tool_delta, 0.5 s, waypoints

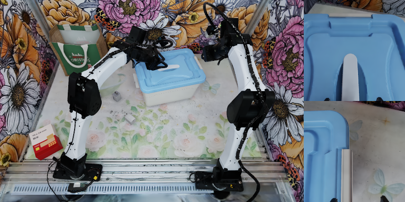R 278 598 664, -16 79 59, 97 0 25, 40. L 71 618 634, 83 53 18, 22 -2 -97, 45. Camera 844, 2 83 55, 100 -2 0

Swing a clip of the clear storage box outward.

R491497546499488501499 L497495530503501500499
